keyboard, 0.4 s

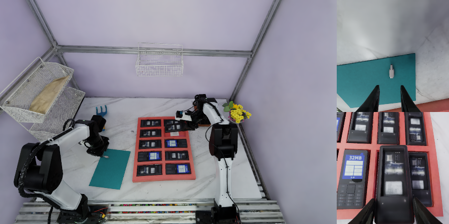R 115 778 560, -60 80 2, -6 -7 100, 55. L -328 801 387, 0 100 -1, 26 1 96, 31. Camera 862, 3 76 65, 100 -3 0

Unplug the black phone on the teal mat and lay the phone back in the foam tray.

R> x14 L> r1
